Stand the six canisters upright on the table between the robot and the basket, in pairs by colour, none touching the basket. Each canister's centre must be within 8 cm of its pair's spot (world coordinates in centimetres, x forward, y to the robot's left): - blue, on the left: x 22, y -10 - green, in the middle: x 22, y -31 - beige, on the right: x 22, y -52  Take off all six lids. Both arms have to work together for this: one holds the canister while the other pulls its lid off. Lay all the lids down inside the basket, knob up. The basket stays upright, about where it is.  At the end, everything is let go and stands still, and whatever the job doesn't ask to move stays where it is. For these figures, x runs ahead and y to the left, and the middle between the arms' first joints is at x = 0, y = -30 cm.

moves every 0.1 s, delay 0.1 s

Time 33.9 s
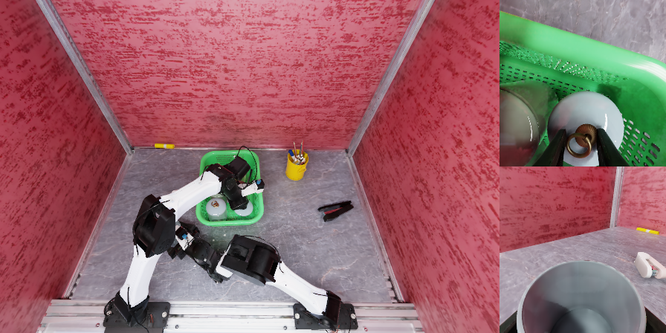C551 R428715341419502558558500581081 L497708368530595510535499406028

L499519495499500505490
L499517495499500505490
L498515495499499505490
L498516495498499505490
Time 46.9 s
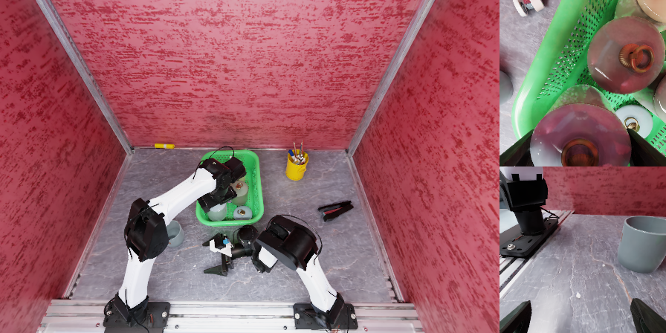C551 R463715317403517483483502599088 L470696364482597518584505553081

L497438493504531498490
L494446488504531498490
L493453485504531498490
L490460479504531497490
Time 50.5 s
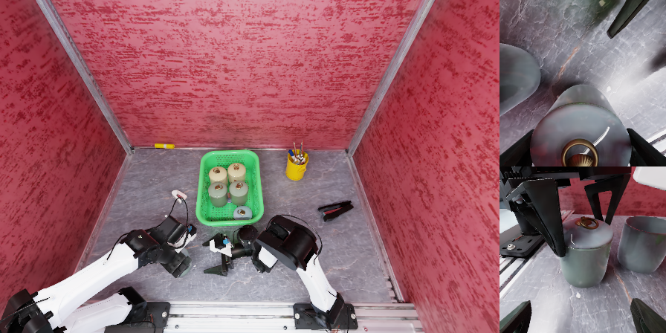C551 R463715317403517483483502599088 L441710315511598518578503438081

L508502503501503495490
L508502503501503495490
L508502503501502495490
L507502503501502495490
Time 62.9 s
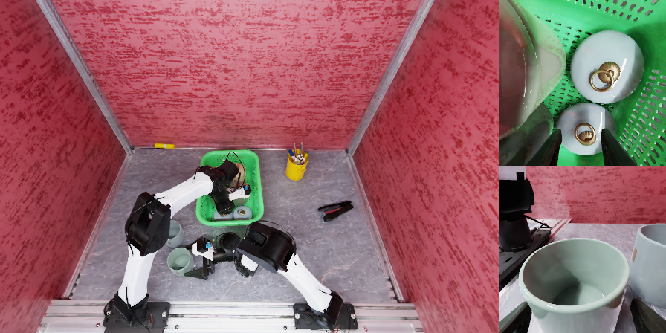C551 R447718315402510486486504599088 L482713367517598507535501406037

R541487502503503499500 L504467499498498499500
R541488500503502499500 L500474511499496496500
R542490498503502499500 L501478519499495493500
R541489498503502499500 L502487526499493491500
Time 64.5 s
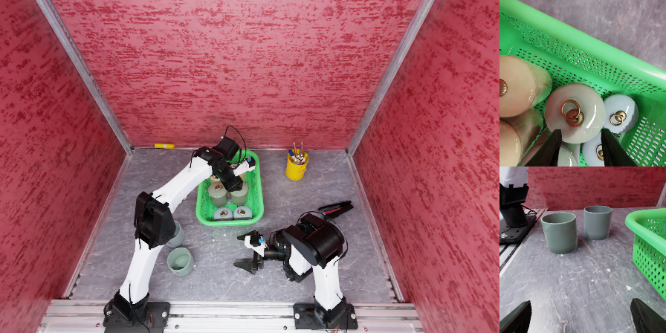C551 R492712322402519509509502600088 L491696384535591520549500413037

R510505493499498497500 L499504504
R512505493499499497500 L499503501
R512507493498499497500 L500502500
R512508492498499497500 L500502499
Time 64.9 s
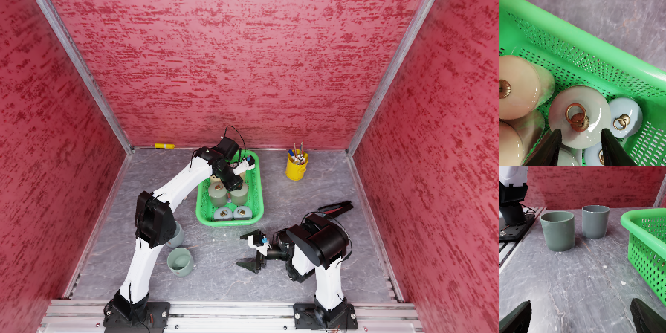C551 R495712323402519510510500599088 L491697386536591521551500414037

R511507493498498497500 L499502498
R507506492498498497500 L499502498
R504505491498498498500 L499502498
R503507490497497498500 L499502498
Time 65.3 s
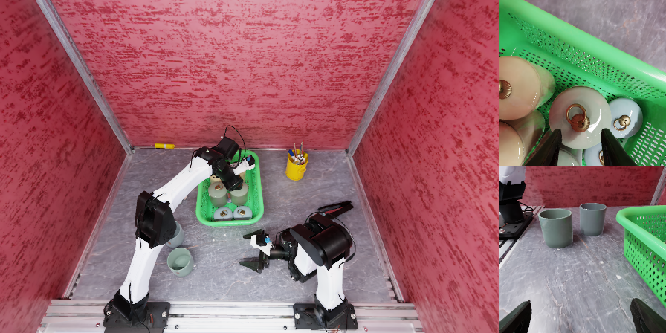C551 R497712324403520511511500599088 L491697386536591521551500414037

R503508490497497498500 L499502498
R502507491497498498500 L499502498
R502507493497498498500 L500502498
R502506495498499498500
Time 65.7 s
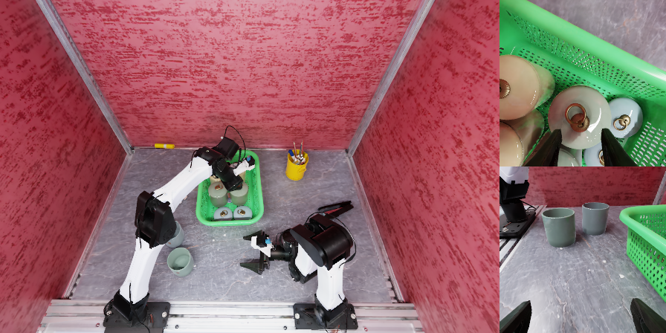C551 R497712322403520510510500600088 L491697386535591521551500414037

R501504497
R500502498
hold
hold
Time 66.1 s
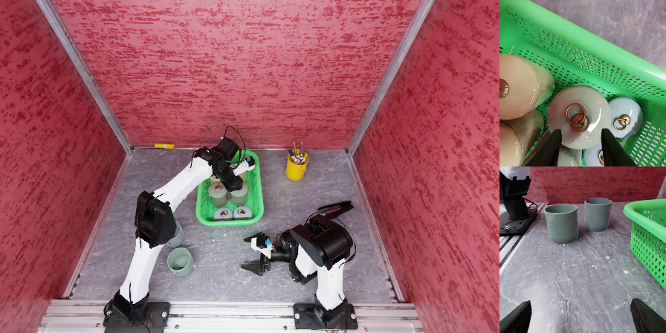C551 R498713321403522509509502600088 L491697386535591521551500414037

hold
hold
L500499500500500500540
L500499500500500500540
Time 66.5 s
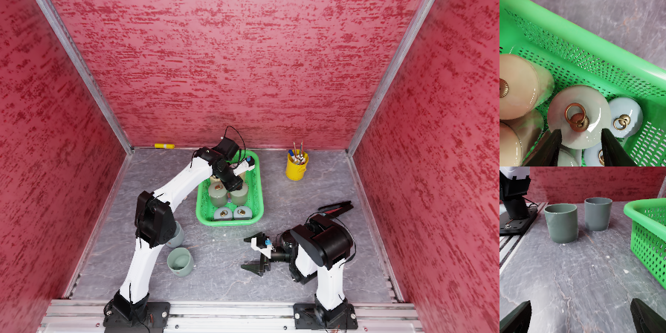C551 R498714321403522509509502600088 L491697386535591520551500414047

L500499500500500500531
L500500500500500500511
L500500500500500500506
hold
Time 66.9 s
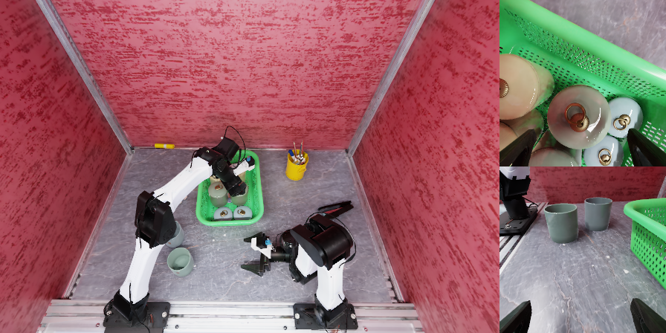C551 R498714321403522509509502600088 L491697386535591520551500414087

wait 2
L502505502
L504511504
L505519505
L505525506
L504526506
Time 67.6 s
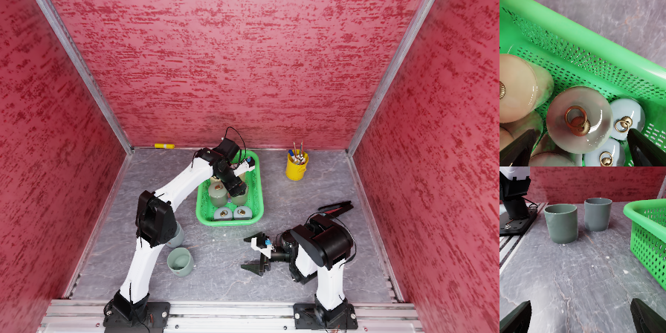C551 R498713321403522509509502600088 L491700386535592520551499414087

L504521507
L504512507
L504509506
L503508505
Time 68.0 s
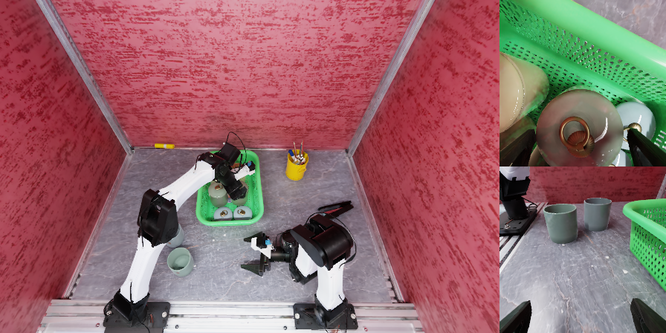C551 R498713321403522509510502600088 L491706387534592519551499414087

L502510504
L501510504
L502511504
L502509504
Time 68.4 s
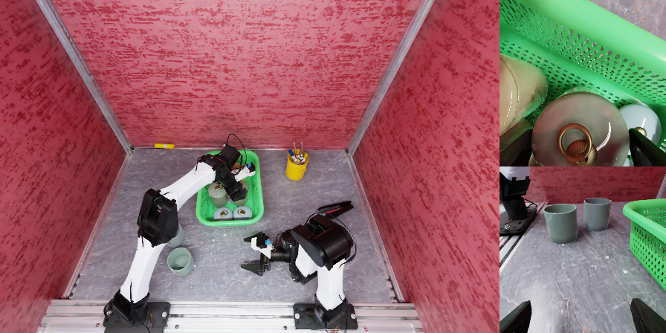C551 R498713321403522509510502600088 L491709387535592519551499414087

L502506504
L502503504
L502503503
L501503503
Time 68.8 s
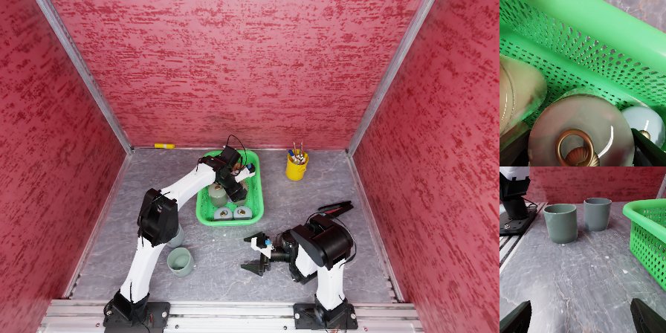C551 R498713321403522509510502600088 L492710387535592520551499414087

L501503502
L501503502
L501503501
hold
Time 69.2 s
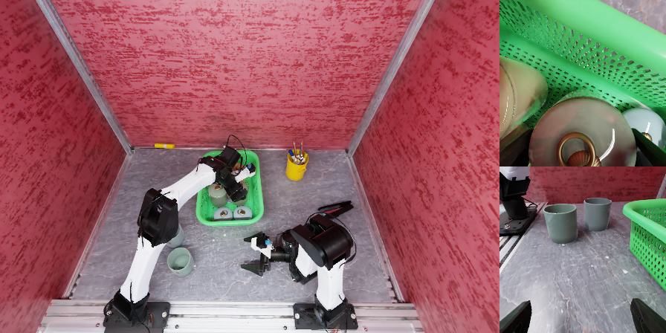C551 R498713321403522509510502600088 L492710387535591521551500414087

hold
hold
hold
hold
L500500500500500500460
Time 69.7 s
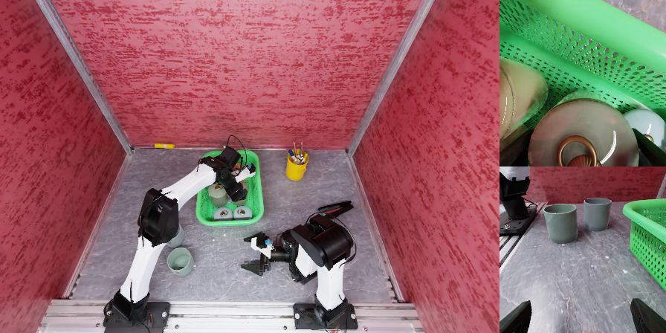C551 R498713321403522509510502600088 L492711388535591521551500414088

L500500500500500500460
L499500500500500500460
L499500500500500500460
L499500500500500500460
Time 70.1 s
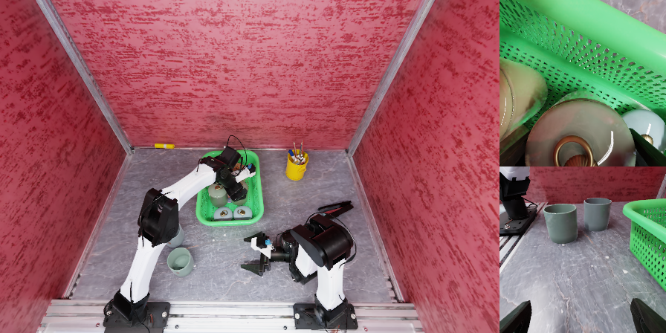C551 R498713321403522509510502600088 L492711388536591521551500414082

L502492500
L504483500501500498490
L505465499
L505446499501501499490
L508426494503502496490
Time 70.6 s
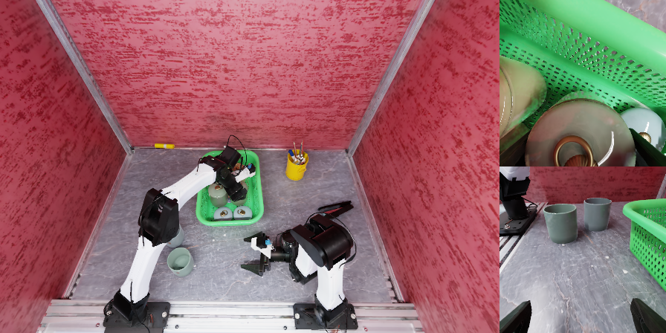C551 R498713321403522509510502600088 L492710387535592519551498414082

L511413488505503494490
L511413473506504491490
L508432474505504492490
L508428469506505489490
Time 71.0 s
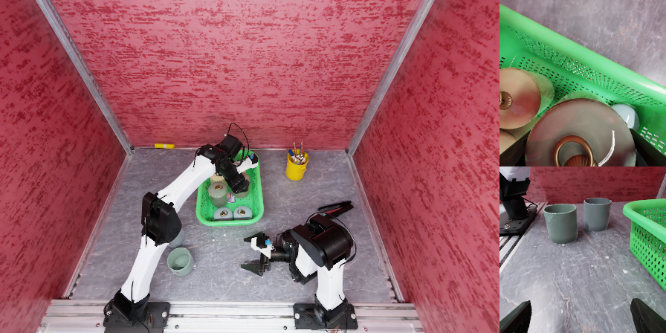C551 R498713321403522509510502600088 L495694386537591520550499413082

L506423462508506488490
L504429470508504488490
L505424463509505488490
L505430464509506489490
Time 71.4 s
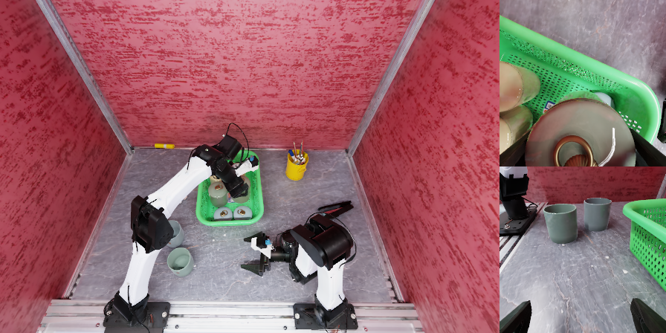C551 R498713321403522509510502600088 L495685376540590517546497411082

L501440458507506492490
L498447455506506494490
L495452453505506496490
L492457453504506497490
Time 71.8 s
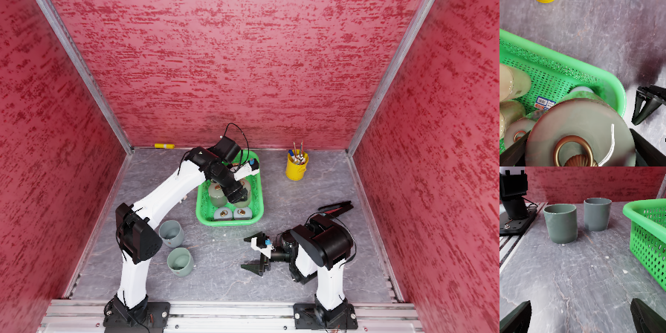C551 R498713321403522509510502600088 L495677364542589516542497409082

L490461454504506498490
L488466455505505499490
L487471455505505499490
L487479457506505499490
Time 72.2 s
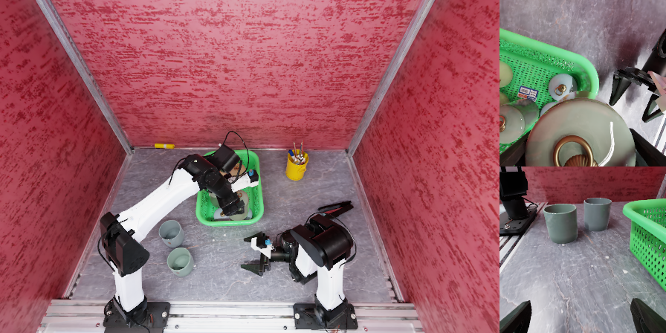C551 R498713321403522509510502600088 L492675350540591511536495407082

L487484460506505498490
L488492468507504496490
L492496475508503494490
L495502484510502491490
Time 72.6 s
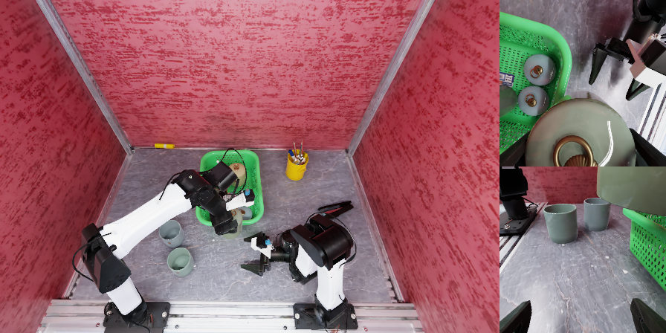C551 R498713321403522509510502600088 L487680336535594505531494405082

L498505489510502490490
L501507495511501488490
L504507499511501488490
L506507502511501487490
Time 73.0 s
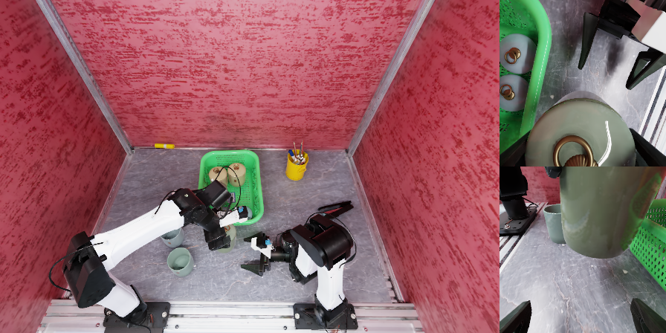C551 R498713321403522509510502600088 L482692329534594504530494405082

L508507503511502487490
L508507503511502487490
L509506504510502487490
L511495506510502487490
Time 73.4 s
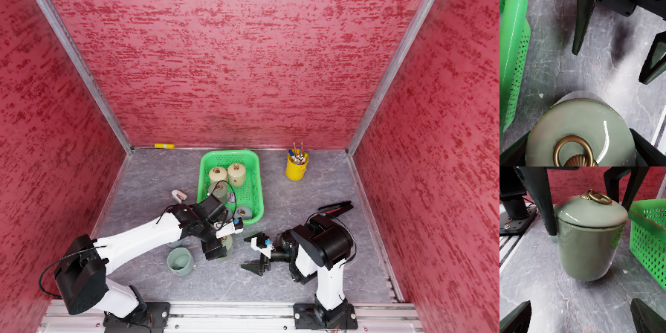C551 R498713321403522509510502600088 L479705326535594505530494405082

L512490507510502488490
L512487507509502489490
L510488506508502490490
L509489505507502491490
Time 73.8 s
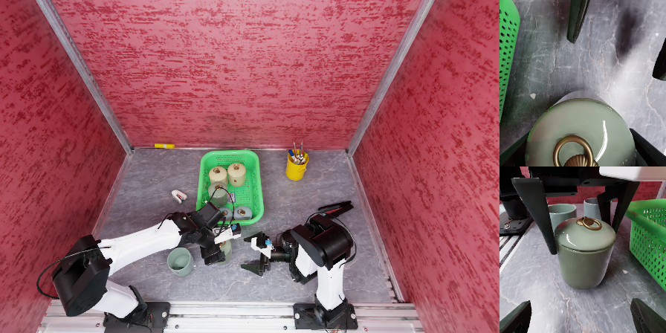C551 R498713321403522509510502600088 L478711325537593507530496405082

L509486505507502492490
L507489503506502494490
L504491501504502496490
L502493499504502497490
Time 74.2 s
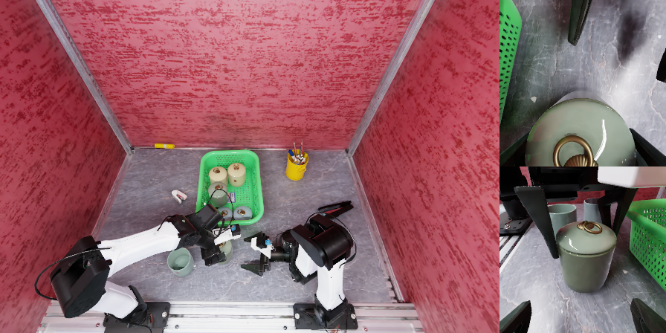C551 R498713321403522509510502600088 L478712325539591509529497404082

L500495498503503499490
L499497497502503500490
L498499496502502501490
L498499496502502501490
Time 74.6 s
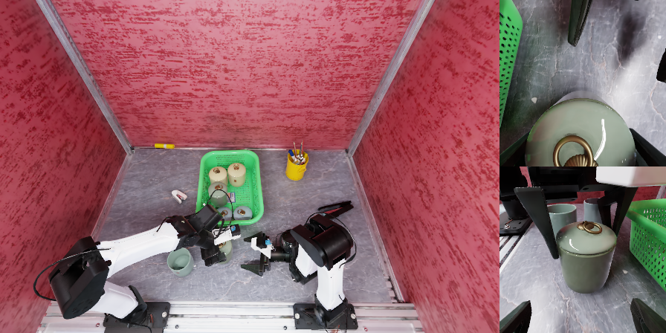C551 R498713321403522509510501600088 L478712325540591510529498404082

L498498497
L498498497
L498498497
L498498497
L498498497
L498498497
